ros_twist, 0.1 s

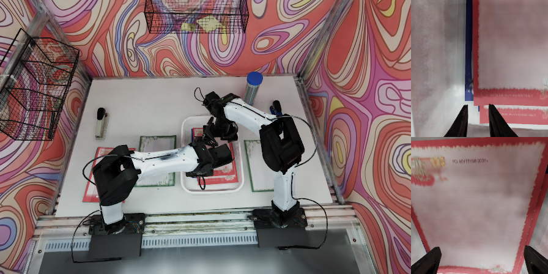R 314 -87 69, -4 8 -100, 3 -100 -8, 90. L 189 2 70, 29 10 -95, 4 -100 -9, 22. Camera -128 -10 900, 49 -3 -87, -3 -100 1

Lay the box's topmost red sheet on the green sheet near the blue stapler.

right_twist: {linear: {x: 0.002, y: 0.001, z: -0.065}, angular: {x: 0.00, y: 0.00, z: 0.00}}
right_gripper: {position: 0.091}
left_twist: {linear: {x: 0.002, y: -0.001, z: -0.070}, angular: {x: -0.03, y: 0.00, z: 0.01}}
left_gripper: {position: 0.000}
